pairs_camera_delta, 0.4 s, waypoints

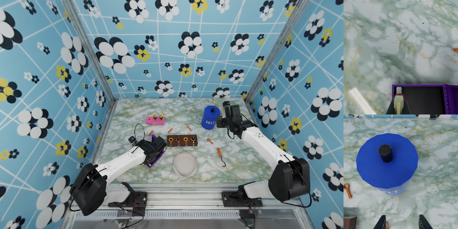R 303 33 862, 0 -12 99, 100 -1 0, 36. L -185 222 822, -45 14 88, 68 -59 44, 8. Camera 884, -1 -62 -78

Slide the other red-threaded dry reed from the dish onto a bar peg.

R: position x=-1 y=+0 z=+0 rotation rx=-0.3 ry=+0.6 rz=+0.1 grip=+1 | L: position x=+0 y=+7 z=+9 rotation rx=-0.8 ry=-1.3 rz=+0.5 grip=-8
